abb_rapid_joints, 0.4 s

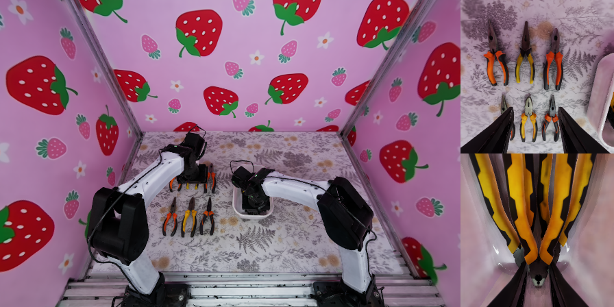R joints 46 119 85 -53 7 48, 294 -34 30, 13 -4 -99, -6 -100 3, 34. L joints -17 102 80 -52 -5 -16, 376 204 120, 26 0 -97, -1 -100 0, 65. Camera -49 63 797, 64 0 -77, -1 -100 -1
T_ROB_R: MoveAbsJ [45.9,119.5,84.9,-53.3,7.0,48.3], vmax, fine, tool0;
T_ROB_R: g_MoveTo 34.0;
T_ROB_L: MoveAbsJ [-17.2,101.7,80.0,-52.2,-4.7,-16.2], vmax, fine, tool0;
T_ROB_L: g_MoveTo 65.0;

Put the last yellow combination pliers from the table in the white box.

T_ROB_R: MoveAbsJ [44.0,113.1,96.0,-65.2,10.1,44.7], vmax, fine, tool0;
T_ROB_R: g_MoveTo 34.2;
T_ROB_L: g_MoveTo 65.8;
